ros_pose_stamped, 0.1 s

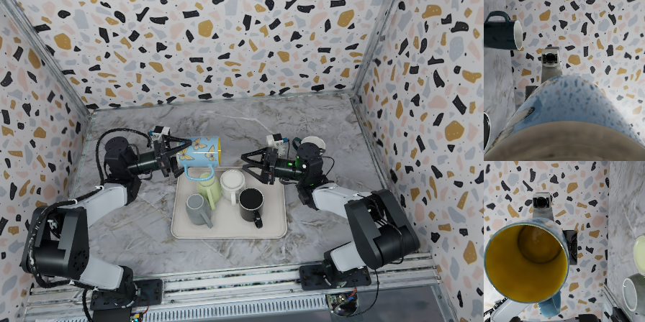R 292 -71 217, 32 95 -5, -2 -5 -100, 54. L 321 87 250, 20 -98 0, 2 0 100, 84. Camera -171 -40 943, 54 -2 -84, -8 -100 -2
right_pose: {position: {x: 0.2922, y: -0.0711, z: 0.2172}, orientation: {x: -0.715, y: 0.117, z: -0.110, w: 0.681}}
right_gripper: {position: 0.0539}
left_pose: {position: {x: 0.3211, y: 0.0870, z: 0.2499}, orientation: {x: 0.704, y: 0.076, z: 0.065, w: 0.703}}
left_gripper: {position: 0.0837}

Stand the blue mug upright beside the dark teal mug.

right_pose: {position: {x: 0.2942, y: -0.0633, z: 0.2171}, orientation: {x: -0.715, y: 0.118, z: -0.108, w: 0.680}}
right_gripper: {position: 0.0541}
left_pose: {position: {x: 0.3214, y: 0.0873, z: 0.2485}, orientation: {x: 0.705, y: 0.080, z: 0.064, w: 0.701}}
left_gripper: {position: 0.0427}
